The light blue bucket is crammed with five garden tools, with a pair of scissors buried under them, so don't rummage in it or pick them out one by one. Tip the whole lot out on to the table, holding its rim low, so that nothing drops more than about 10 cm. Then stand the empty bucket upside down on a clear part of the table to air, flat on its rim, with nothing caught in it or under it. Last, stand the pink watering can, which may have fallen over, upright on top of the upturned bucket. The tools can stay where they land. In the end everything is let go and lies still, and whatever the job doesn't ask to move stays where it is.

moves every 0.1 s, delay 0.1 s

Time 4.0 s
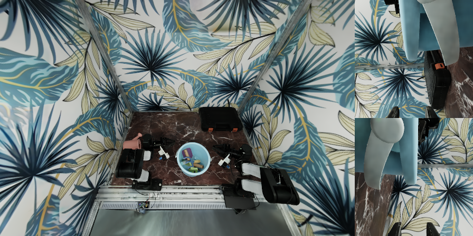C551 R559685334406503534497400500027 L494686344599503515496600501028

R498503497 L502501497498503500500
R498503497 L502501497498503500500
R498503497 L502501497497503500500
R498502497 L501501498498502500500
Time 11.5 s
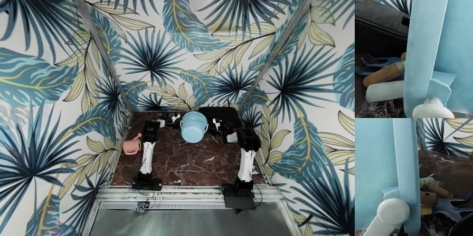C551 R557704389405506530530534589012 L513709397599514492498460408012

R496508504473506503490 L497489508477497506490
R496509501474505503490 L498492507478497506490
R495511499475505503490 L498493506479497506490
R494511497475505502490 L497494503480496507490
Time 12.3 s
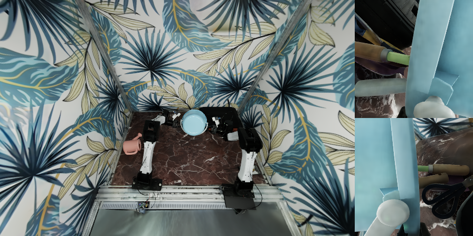C551 R556704389405511529527572564012 L512709396597522488509424436011

R486512470475503499500 L488497476481493509500
R484510463478502498500 L486494469484493509500
R484505461483501497500 L487490468489493509500
R486502464488499497500 L489491472492494507500
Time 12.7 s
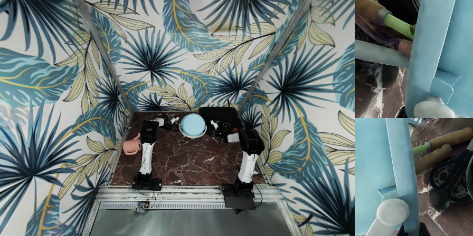C551 R553709380405518526528587541012 L508711385596525487518412457011

R486501462491498497500 L489493472493494506500
R486500461492497498500 L490494470494494505500
R485500456492496498500 L489495466493494505500
R488496468497496499500 L492494479496495504500
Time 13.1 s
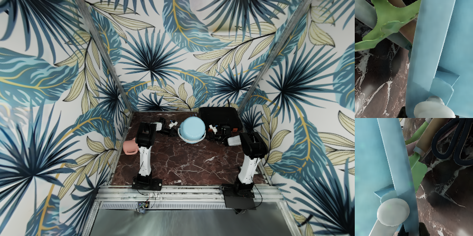C551 R550711369406525523530592525011 L505711371595530489525408469011

R488494468499495499500 L492494481497496503500
R487495465499494499500 L492496477497495503500
R485496455496493499500 L489498466494495503500
R487494462498493500500 L491497475496495503500
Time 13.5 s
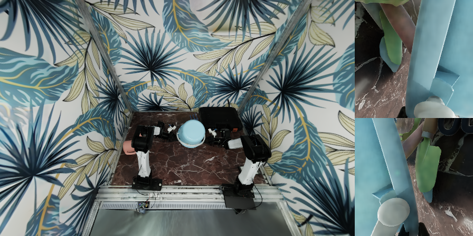C551 R548713360407530519533593515010 L502711360594532490529407477011

R488493464500494500500 L492497477497496503500
R487493462500493501500 L491499474497495503500
R485494454498492501500 L489500466495495503500
R487493463500493502500 L491499476496495503500
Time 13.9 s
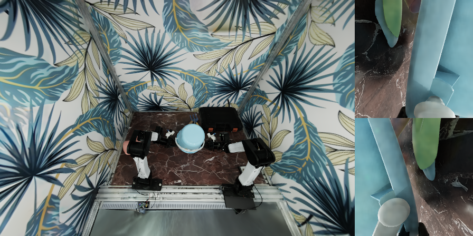C551 R545714348407534514535593505010 L499711346594534491532406487011

R488493464500493501500 L492500478497496503500
R488495462500493501500 L491502475497496504500
R486496455498492501500 L489504467495495504500
R487495463500492502500 L491503476497496504500
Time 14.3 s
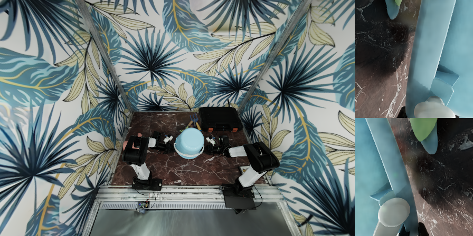C551 R543714339407537510537593500010 L498711337594534492533406493011

R488497463500492501500 L492505476497496504500
R488498461500492501500 L491506474497496504500
R486499454499492501500 L490508466496495505500
R489497465501493502500 L492506478498497504500
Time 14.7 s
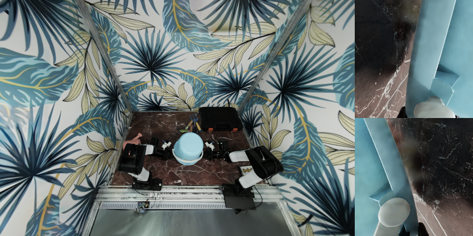C551 R541715329408539504539592493009 L495712325594534492534406501011

R489498468501493502500 L493507481499497504500
R490499470502493502500 L493508483499497504500
R489499466502493503500 L493510479499497504500
R490498470503493503500 L494508483500498504500
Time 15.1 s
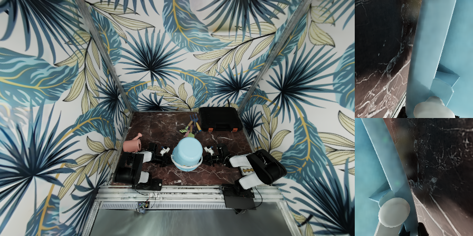C551 R539717320409542499541590487009 L494713315594534493535407508011

R491498476503494504500 L495508490501498504500
R492498480504494504500 L495508494501498504500
R492497483505494504500 L496509497502499504500
R492497485505494505500 L496508499502499504500
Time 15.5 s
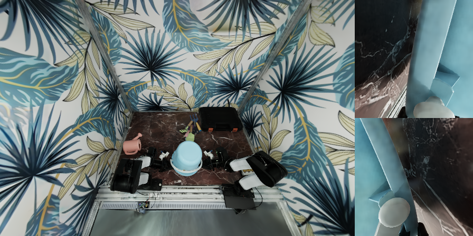C551 R538720313410543497543589483009 L493715308593535492535407513011

R492497486506493505500 L496508500503499504500
R493496488506493505500 L497507502503499503500
R493495488506494505500 L497507502503499503500
R494495488506494505500 L497507502504499503500
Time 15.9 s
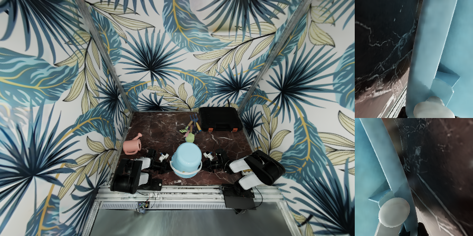C551 R538721311410543495543588481009 L492717305593535491536408515011

R494495488506494505500 L497507502504499503500
R494494491507494506500 L498505505504499503500
R494492493508494506500 L498504507505500503500
R494492494508494506500 L498503509505500503500
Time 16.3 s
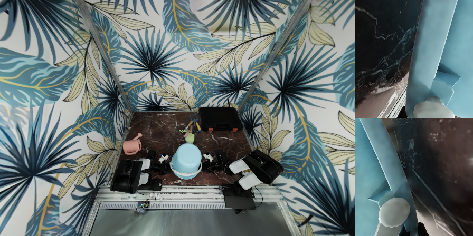C551 R537722309410543495543588480009 L492718304593535491536408517011

R495491495508494505500 L498503509505500503500
R495490495508494506500 L498503509506499503500
R495490496509494506500 L498502509506499503500
R495490495509494506500 L498502509506499503500
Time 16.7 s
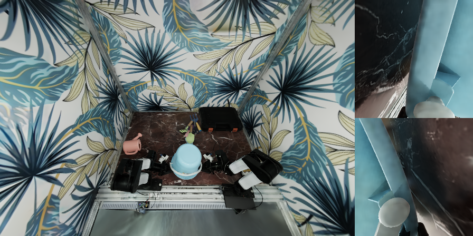C551 R537722309410543495543588479009 L492718304593535491536408517011

R495490495509494506500 L498502509506500503500
R495490495508494506500 L498503509505500503500
R495490495508494506500 L498503509505500503500
R495490495508494506500 L499503509505500503500
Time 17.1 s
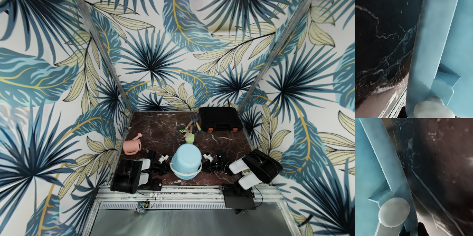C551 R537722309410543495543588479009 L492718304593535491536408517011

R495490495509493506500 L499502509506500503500
R495490495509493506500 L498502509506499503500
R493490499513493507500 L498505514510500502500
R492489502517493508500 L499508518514500502500
R493492502517493508500 L498511518514500502500
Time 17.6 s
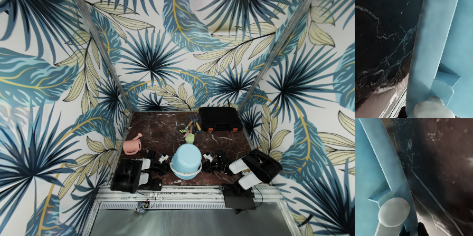C551 R537723309410544495544588480009 L492719304593535491536408517011

R493493501518493508500 L498511517514500502500
R494493500517493508500 L497511515513500502500
R495493498516493508500 L497511514511500502500
R496494495514492507500 L497511509509500503500
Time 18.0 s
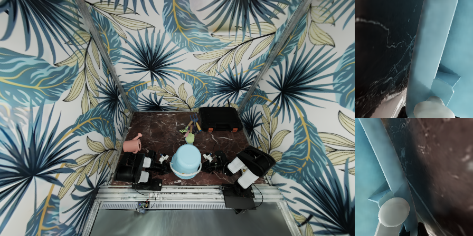C551 R537726310410544497544588483009 L492722305593535492536408513011

R497494492512492507500 L496510505507500503500
R500495488510491506514 L494508499505502503514
R503497484507490505507 L492507494504503503506
R508499480504489503500 L490503491503505503500
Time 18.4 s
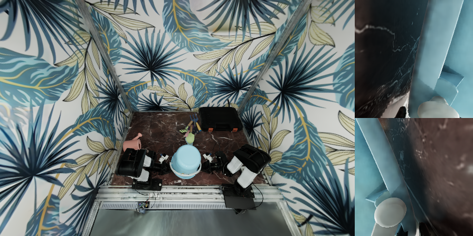C551 R537726310410543498542589485016 L491723305593535493535407511017

R513502476501488502500 L488500488502507503500
R521503473498490500500 L484497489501507503500
R529507467495491497500 L481494488500507503500
R536505470494496497500 L475494492494504506500
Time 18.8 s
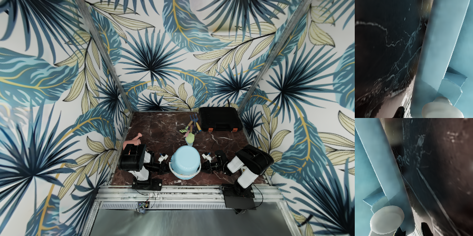C551 R538724308408539491540591491016 L489722305593534490535406505017

R533496474497496500500 L474489497489502505500
R524488492504498504516 L477491503489502508500
R519486507508502505516 L480494505489502511500
R514486518510504506509 L483498506489501514500
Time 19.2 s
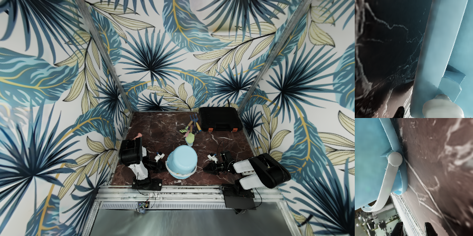C551 R547722308409541494542590486027 L482721307591540488541409508017

R515484523513506505500 L481498506490501517500
R517481526515507505500 L479498506491502519500
R517480525516507504500 L478500504492504520500
R517479525517507503500 L475501503493505523540
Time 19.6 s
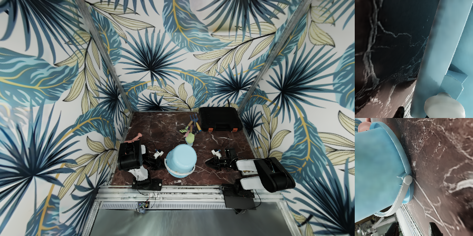C551 R552718318409540509539592489032 L479719311586549485550414509017

R517478525518506501500 L472503502494506525540
R513482520516504501500 L475503500495505522525
R511480520518504499500 L474501501496505523500
R510480519519504498500 L469502501497506527500
